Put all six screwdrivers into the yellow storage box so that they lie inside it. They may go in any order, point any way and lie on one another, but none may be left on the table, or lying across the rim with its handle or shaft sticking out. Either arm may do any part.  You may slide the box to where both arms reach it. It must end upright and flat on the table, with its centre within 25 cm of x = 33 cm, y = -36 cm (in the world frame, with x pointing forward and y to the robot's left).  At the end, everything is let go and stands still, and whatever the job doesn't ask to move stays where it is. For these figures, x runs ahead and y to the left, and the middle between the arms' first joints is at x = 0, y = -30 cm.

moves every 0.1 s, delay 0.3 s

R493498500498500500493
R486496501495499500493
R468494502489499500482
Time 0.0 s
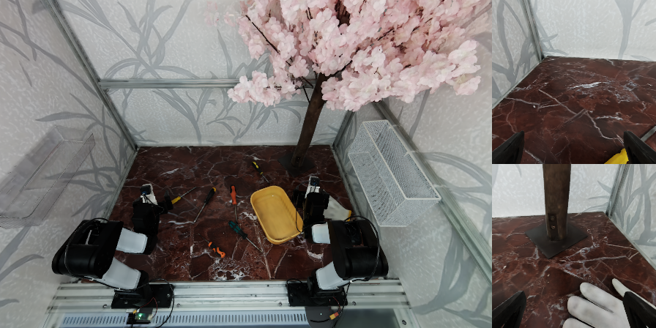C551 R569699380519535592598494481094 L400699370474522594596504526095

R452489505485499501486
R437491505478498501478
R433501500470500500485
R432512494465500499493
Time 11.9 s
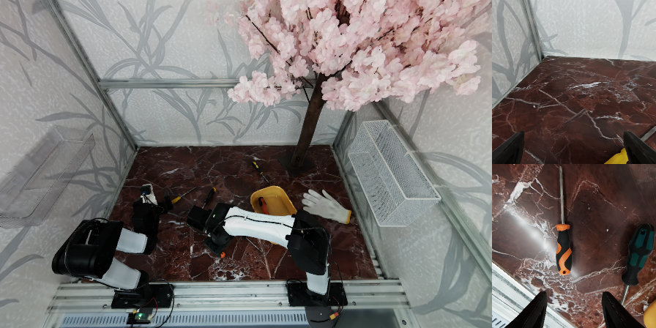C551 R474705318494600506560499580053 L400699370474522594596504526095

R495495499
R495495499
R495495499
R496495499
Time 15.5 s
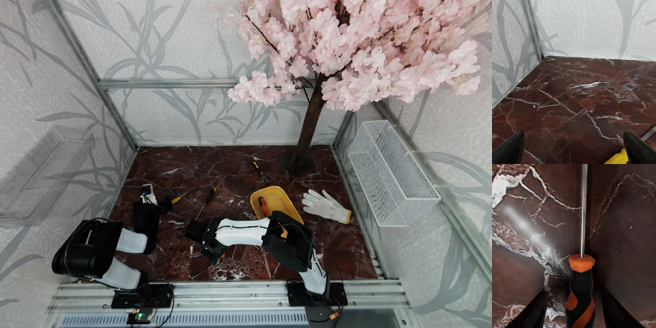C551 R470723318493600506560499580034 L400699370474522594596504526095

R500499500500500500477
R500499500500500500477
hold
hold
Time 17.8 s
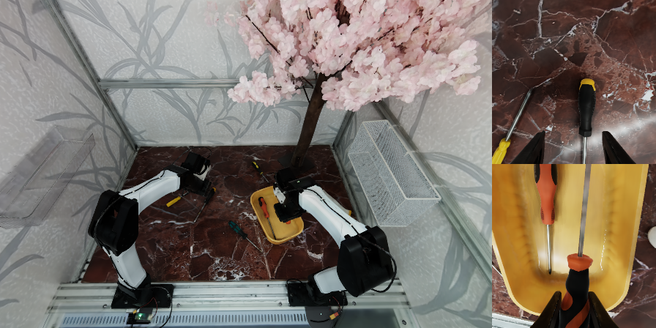C551 R540699344498600508594499535024 L450704378510592538594504465056

R498495501503498502490 L502498498
R498495501503498502490 L502499499
R498495501503499502490
R499495501 L500501498
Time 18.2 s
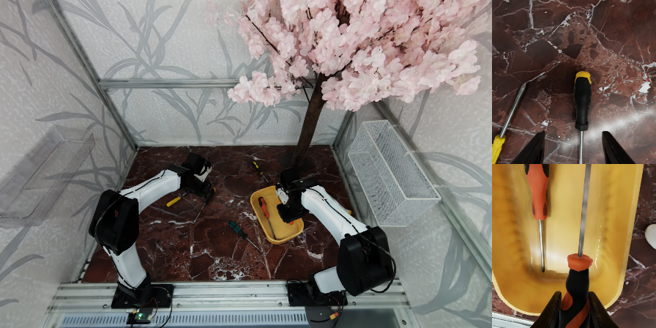C551 R541700343498600507593500538024 L451704377511593535593502464056

R499497501
hold
hold
hold
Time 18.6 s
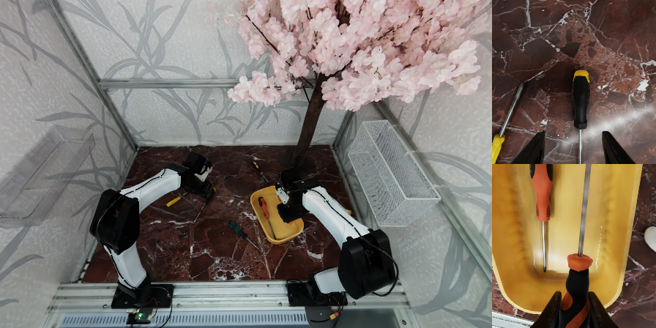C551 R540699344496599509592500539024 L451704376511594534593502463056

hold
R499511502500499499490
R497523505
R497539505
R497550506500498499490
R497549507
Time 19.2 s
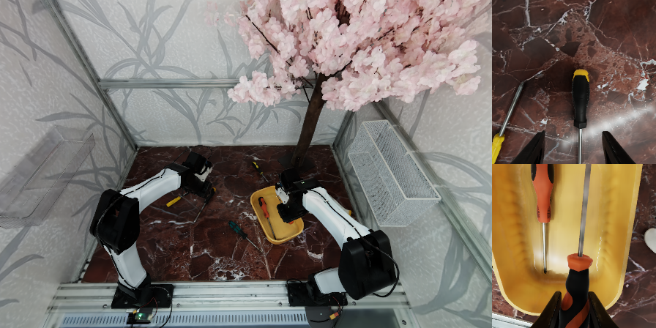C551 R540701344496599509592500539024 L451704376511594534593502463056

R496542509
R495527512504499501490
R496518511504499501490
R496510509
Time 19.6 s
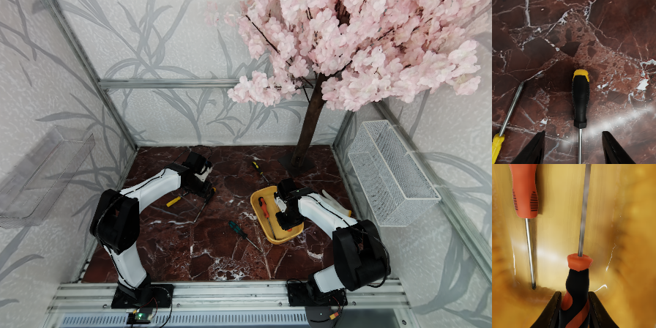C551 R541716342497600506592501539024 L451704376511594534593502463056

R497507506
R498505503
R499505500
R499505499498500499514
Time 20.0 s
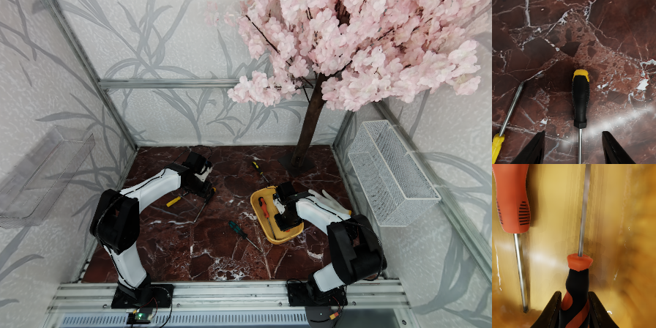C551 R540720345495599510592500540024 L451704376511594534593502463056

R499505498498500499512
R500504499498500499510
R500502499
hold
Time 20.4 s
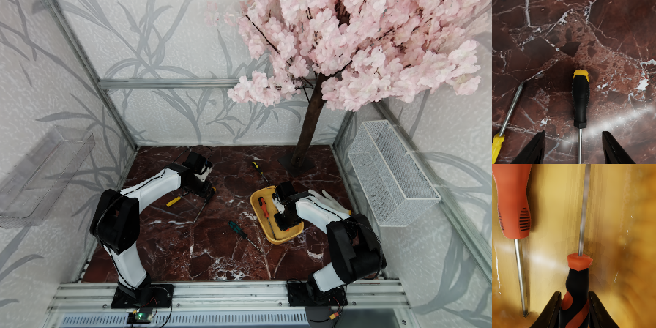C551 R540720345496599510592500540036 L451704376511594534593502463056

hold
R501480500
R501460500
R508435491500498500500 L506509504
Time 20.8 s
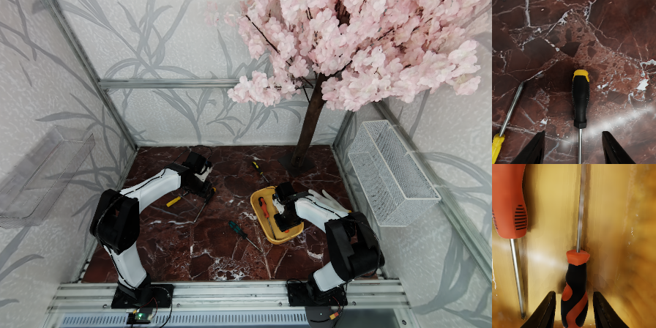C551 R540721345496599509592500540036 L451704376511594534593502463056

R515418480501496500500 L511517507501501500500
R532432453500492499500 L514531512
R546455432496488497500 L513543515
R551481419493486496500 L508543515
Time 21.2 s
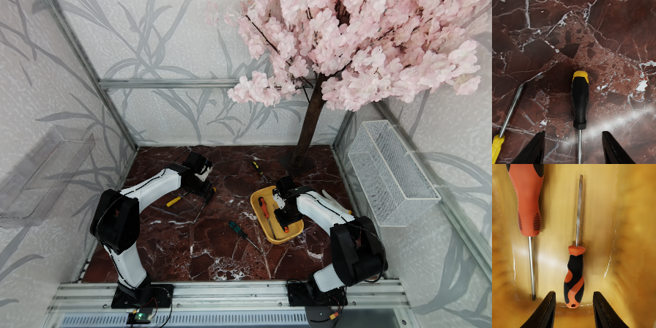C551 R540706346495599513591500541036 L452704377512593535593502462056

R547495418491483495500 L505537514
R532504435492484497500 L503525510
R520508452493485498500 L502518508
R507507471494487500500 L500512504
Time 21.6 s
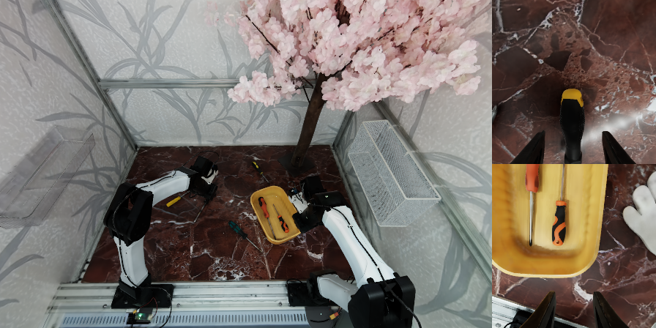C551 R556693329496599516589496546036 L456717381512593533592502461056

R501505483495491501500 L499510501
R498502490497494501500 L498508499
R497501492498496502500 L497509498
R498501493498498502500 L497509498498499501500
